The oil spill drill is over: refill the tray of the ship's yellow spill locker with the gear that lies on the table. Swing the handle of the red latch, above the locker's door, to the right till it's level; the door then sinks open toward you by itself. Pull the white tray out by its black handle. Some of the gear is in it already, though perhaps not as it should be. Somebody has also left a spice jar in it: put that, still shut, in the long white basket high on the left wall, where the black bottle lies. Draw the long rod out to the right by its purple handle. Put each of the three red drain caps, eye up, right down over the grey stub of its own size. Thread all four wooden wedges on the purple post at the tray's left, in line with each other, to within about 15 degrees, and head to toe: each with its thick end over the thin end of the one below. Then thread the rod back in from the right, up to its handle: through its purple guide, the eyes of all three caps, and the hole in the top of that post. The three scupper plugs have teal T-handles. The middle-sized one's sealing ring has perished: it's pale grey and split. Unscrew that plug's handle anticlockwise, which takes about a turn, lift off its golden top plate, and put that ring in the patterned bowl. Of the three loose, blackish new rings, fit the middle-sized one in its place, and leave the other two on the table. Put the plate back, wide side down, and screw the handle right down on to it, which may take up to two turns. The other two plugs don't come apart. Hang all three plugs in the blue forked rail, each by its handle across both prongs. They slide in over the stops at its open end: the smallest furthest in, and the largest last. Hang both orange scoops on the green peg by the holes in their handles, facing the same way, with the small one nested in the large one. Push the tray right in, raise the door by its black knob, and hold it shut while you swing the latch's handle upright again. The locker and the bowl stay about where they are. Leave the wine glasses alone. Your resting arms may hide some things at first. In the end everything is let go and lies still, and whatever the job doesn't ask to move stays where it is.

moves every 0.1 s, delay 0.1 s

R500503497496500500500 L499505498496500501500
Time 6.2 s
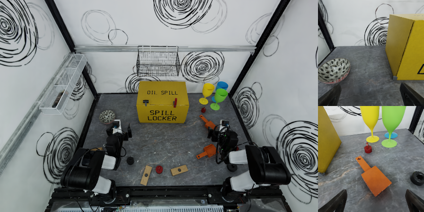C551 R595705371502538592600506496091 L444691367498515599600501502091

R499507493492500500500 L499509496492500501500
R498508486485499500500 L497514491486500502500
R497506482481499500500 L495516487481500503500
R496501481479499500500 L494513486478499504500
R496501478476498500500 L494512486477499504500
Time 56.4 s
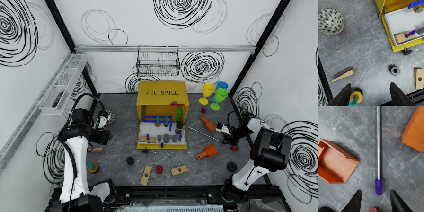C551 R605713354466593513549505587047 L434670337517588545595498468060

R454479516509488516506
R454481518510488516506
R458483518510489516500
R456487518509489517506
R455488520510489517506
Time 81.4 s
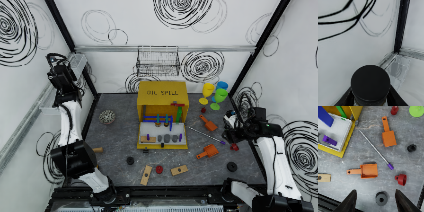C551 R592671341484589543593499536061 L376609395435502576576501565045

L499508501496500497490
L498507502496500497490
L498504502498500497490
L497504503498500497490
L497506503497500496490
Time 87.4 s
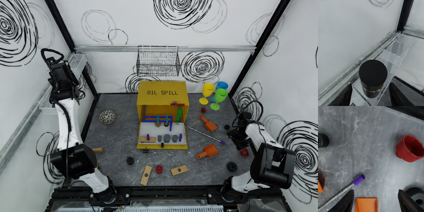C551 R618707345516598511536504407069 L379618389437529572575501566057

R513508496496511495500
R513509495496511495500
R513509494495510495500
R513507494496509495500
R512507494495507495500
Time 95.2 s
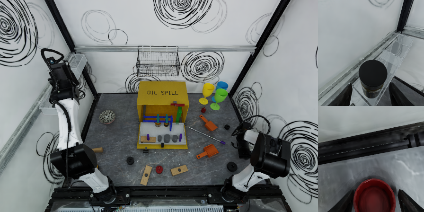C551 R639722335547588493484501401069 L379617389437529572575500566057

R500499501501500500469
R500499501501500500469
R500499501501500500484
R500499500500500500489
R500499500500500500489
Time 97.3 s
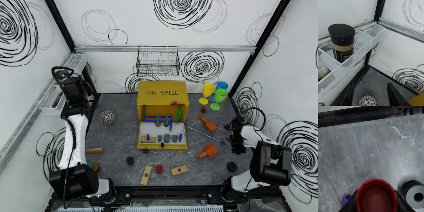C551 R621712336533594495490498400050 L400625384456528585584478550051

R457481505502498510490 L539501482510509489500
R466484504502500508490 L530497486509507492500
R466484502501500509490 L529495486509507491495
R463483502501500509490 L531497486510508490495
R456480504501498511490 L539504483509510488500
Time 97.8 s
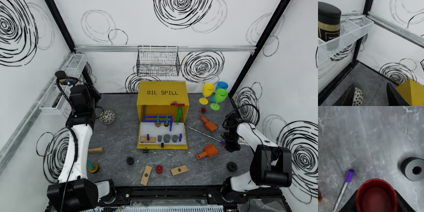C551 R608707338522598498495499400050 L413629379469525592585464539048

R467484502501499508490 L529499486508507491500
R467484501501500509490 L528496487508507491500
R464483500501499509490 L529498487508507490500
R456480503502498511490 L537504484507509488500
R466483502502499508490 L527500486506507490500
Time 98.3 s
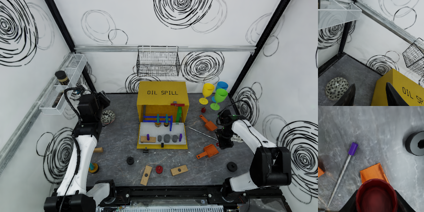C551 R595703341512599500500500400050 L425633375481523595583453528047

R466483502501499509490 L526498487507506490500
R464483501500499509490 L528500487507507489500
R456480504501498511490 L536505484506509487500
R466485502500499509490 L526501487505506490500
R466488501499499509490 L524499488506506490495
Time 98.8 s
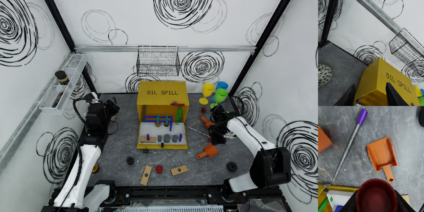C551 R579696344499600505507505400050 L441639370497521598578440515047

R464488501498499509490 L526500487506506488495
R455486503499497511490 L534505485505509487500
R465489502499498509490 L524500488505506489500
R466489501498499509490 L523498488505505489500
R463488502498498509490 L526500487505506488500
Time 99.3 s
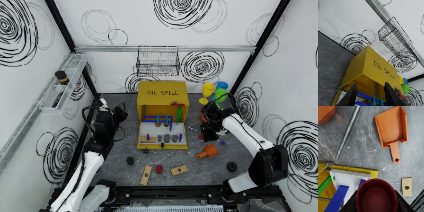C551 R566691346488599506511508401050 L453643365511518598571430505042

R455485504499497510490 L534504485504508486500
R465488502499498508490 L521500489504505489500
R467489501499499508490 L520499490504504488500
R465488502499498509490 L524499489504505487500
R463488504499497509490 L527500487503507487500
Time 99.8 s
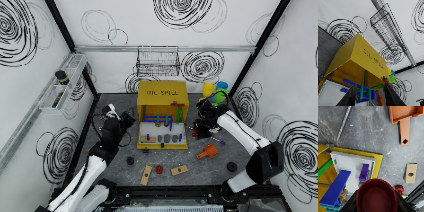C551 R554687348478597506515510402050 L466648361525515596561421497042

R462487504499497509490 L529502487503508486495
R464488504499498509490 L529501487503507485495
R468489503499498508490 L529501487503507486500
R469490502499498508490 L530500488502507485500
R471491502499498507490 L530502489501507485500
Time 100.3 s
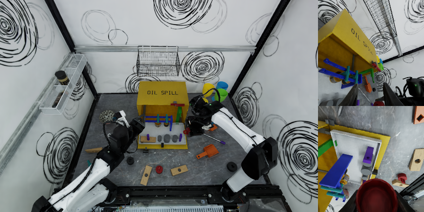C551 R542682350469595505519512403050 L481653354541511590547412489038

R473492501499498507490 L528503490500507486500
R475492502500498506490 L528505490499508486500
R476492502500499506490 L529506490499508486500
R477492503500499506490 L531507489499509487500
R480494503500499505490 L533509487498509487500
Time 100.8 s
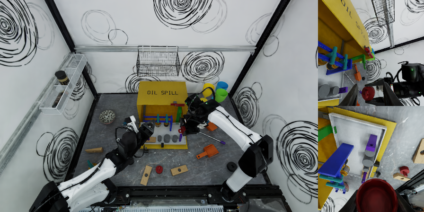C551 R534680350464593505522513403050 L495660349555508583533406488038

R483495502500499504490 L532508487498509487500
R486496501500499503490 L523502491499507489500
R489497501 L521503493499506490500
R490497501 L520501493499506490500
R491498501 L518502493499506492500
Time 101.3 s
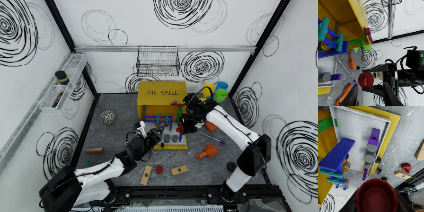C551 R532679351462592504523514404050 L507666345564507576522403490038

R491498501 L516504493499505493500
R491498500 L513501494499504494500
R493498500 L513502494499504494500
R496499500 L509501496499503496500
R498499501 L506502497500502497500
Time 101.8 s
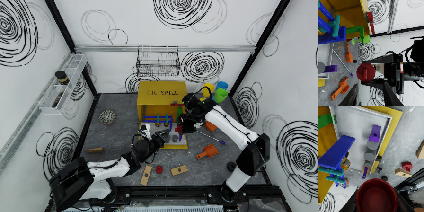C551 R530679351460592504523514404050 L513670343570506572516401493038

L504503497500502498500
L504504497499502499500
L504506498
L505505498499502500500
L504505498
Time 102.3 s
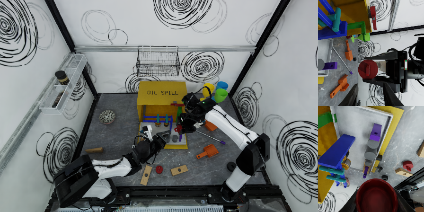C551 R529678351460592504522514404050 L515672342571506570514401494038

L502503498
hold
hold
hold
hold
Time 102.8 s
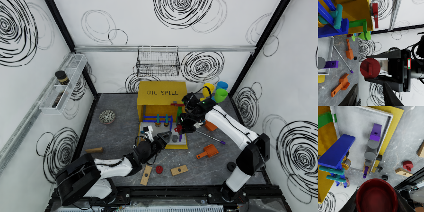C551 R529678351460592504522514404050 L516673342572506570514401494038

L504499502501500499500
L507498505502499498500
L514498509503499498500
L518494513505498497500
L515488512506498496500
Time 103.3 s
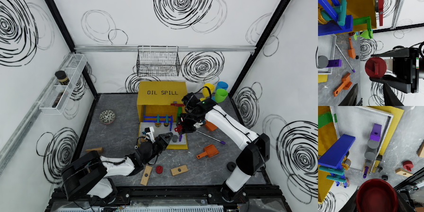C551 R529678351460592504522514404050 L518677342572508569516401495038

L513484513506498496500
L511484513505498497500
L511487514504498498500
L509489513503498498500
L507491512503498499500
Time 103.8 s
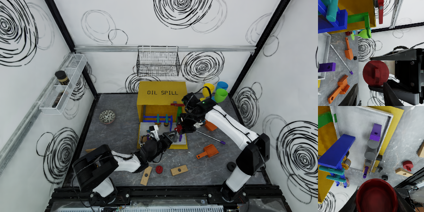C551 R529678351460592504522514404050 L523677345573505568514401493038

L507490512503498499500
L507489512503498499500
L507490512503498499500
L506491512503498499500
L504491510503498499500
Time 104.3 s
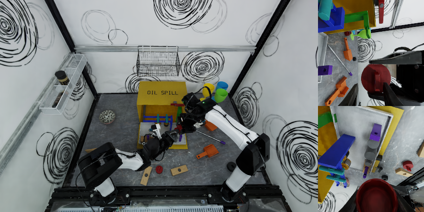C551 R529678351460592504522514404050 L526677347573505568513401493038

L502491509503498499500
L501489508503498499500
L501489508503498499500
L501490508503498499500
L500491508503498499500
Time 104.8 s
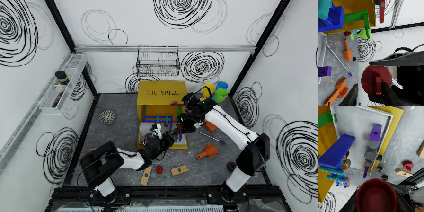C551 R529678351460592504522514404050 L527677348573505568513401493038

L500493506
L499496504
L500496503
L500496502
L500496502
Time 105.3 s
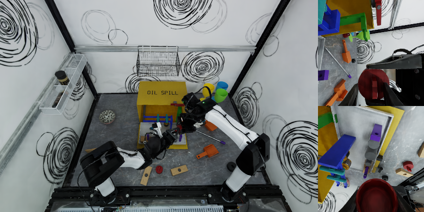C551 R529678351460592505522515404050 L527676349572504569513401491038

L500496501
L500496501
hold
L500501498
L500502498
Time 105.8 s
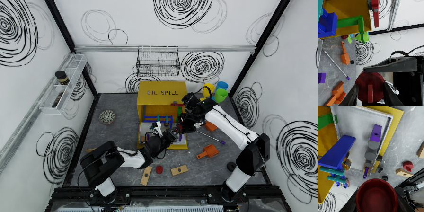C551 R530678351460592505522514404050 L527675350571502570512401490038

L500502498
L500502498
L500502498
L500502498
L500502498
L499502499
L499502499
L499502499
L499502499
L499502499499500501463
L499502499499500501463
L500501499499500501486
L500501499499500501495
L500501500499500501495
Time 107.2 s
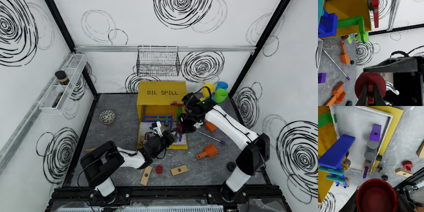C551 R529678351460592504522514404050 L527675350571502570512401491007

L499501500499500501495
hold
hold
hold
hold
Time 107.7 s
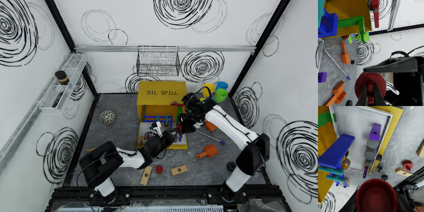C551 R529678351460591504522514403050 L527675350571503570513401491007

R501500501500501500515 L499508501498499505495
R501500500500501500515 L498514501497499510495
R504496498500500499511 L495521502495498518495
R508492497499500498500 L493521502495497522495
R516480495499498497500 L491516503495497525495
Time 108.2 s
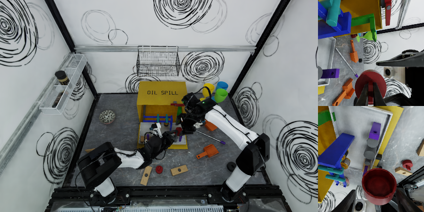C551 R529678351459591503522514403063 L526681349570515570524403497006

R522468494500496497500 L490513505496497526495
R525470498506490498500 L489511506496497528495
R528479503511485497500 L488511505496498529495
R532488502514481496500 L487511506497498529495
R534489502517478496500 L486510505497499529495
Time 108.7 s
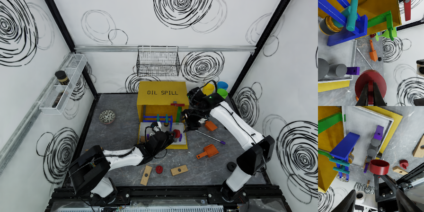C551 R533670352459591505528517406063 L523685349562538568550413503006

R537490500519477496500 L485510505497499529495
R538494498519476494500 L485509505497500529495
R536496499519475493500 L484509506496501530495
R535497501519475492500 L484512506496501531495
R535498501520475491500 L484517506495502532495
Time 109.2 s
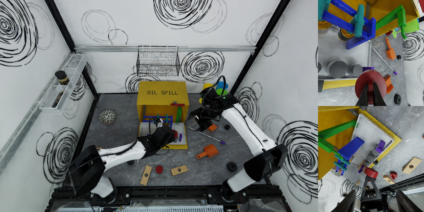C551 R547667352460591512552534422063 L520686350547561564576435506006

R535498500520475490500 L482520505494502532495
R535498498520475490500 L482518505494503532495
R535497499520475489500 L482515505494504532495
R535499498519476488500 L483513506494504530495
R533499497519476487500 L483513507495504529495
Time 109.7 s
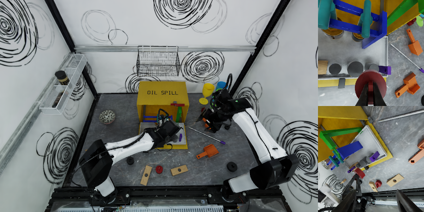C551 R559667352462591520573542446063 L518690351527578556593464505006

R533500496518475486500 L484512507495504526495
R532500496518475486500 L485511507496504524495
R532500495518475485500 L488509508497503520495
R532502494517476485500 L491508510498503517495
R531501493517476484500 L496513511500501512495
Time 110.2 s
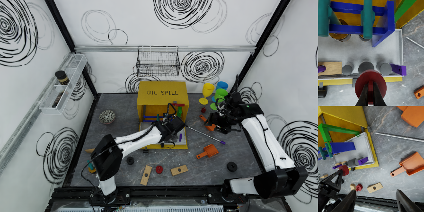C551 R571667350468591527589539476063 L516692353511586549599488500006

R530501493517476484500 L499519513502500508495
R528502493516476483500 L497523509502499507495
R528503492515476483500 L495524507502499506495
R526503492514477483500 L493520506501499506495
R525503492512479483500 L494515505501499506495
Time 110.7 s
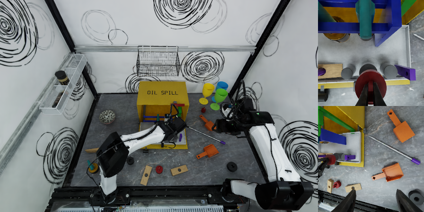C551 R581668346473590535596526506063 L516697354506588548600494499006

R517502495509485487500 L496510507502499505495
R515502496508487488500 L496508507502499504495
R515503496507488489500 L496508507502499504495
R514502496506491491500 L495508507502499504495
R513501496506492491500 L495508505502499504495
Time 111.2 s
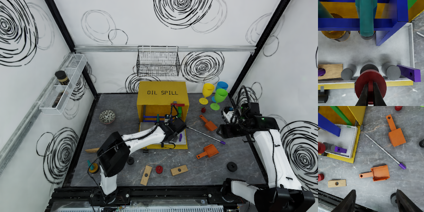C551 R586670343478590538596513524063 L515699354505588548600495499006

R511502496506492492500 L496505504501499503495
R511502496505493492500 L498502502
R511502496505494492500
R511502497505494492500
R511502496504495493500
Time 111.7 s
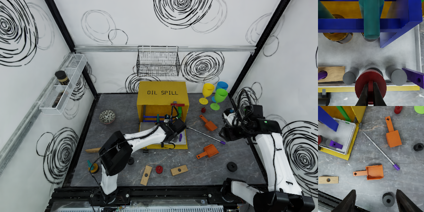C551 R589670342480589541594506533063 L514701355501587549600499499006

R510502497503497494500
R508501498503498496500
R506502498502499497500
R505501499502499497500
R504500499502499497500
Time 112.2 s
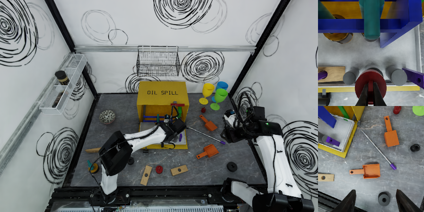C551 R591671341482589541593502536063 L514701355501587549600499499006

R504500499502500498500
R504500499
R504500500
R503500500
hold
